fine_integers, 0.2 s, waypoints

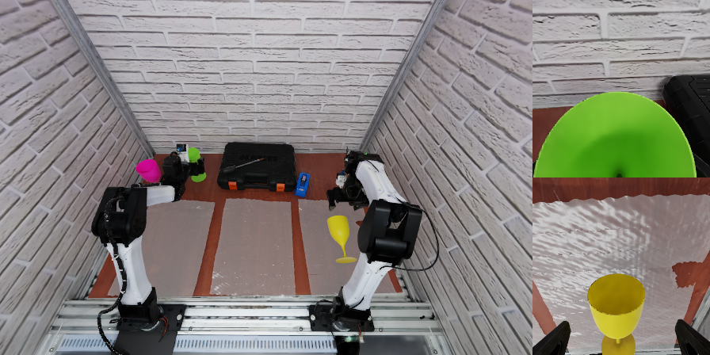R 351 -367 120, -7 -3 -100, 0 -100 3, 94. L 601 286 127, 96 -3 -26, -3 -100 0, 93. Camera -52 -54 805, 63 -1 -78, 0 -100 1
35052,-36664,12038,31070,34,-1037,9387,60113,28576,12699,24814,-434,18955,9334

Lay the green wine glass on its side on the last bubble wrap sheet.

35120,-36675,12035,31123,-32,-1098,9420,60093,28632,11922,25071,-434,18605,6845
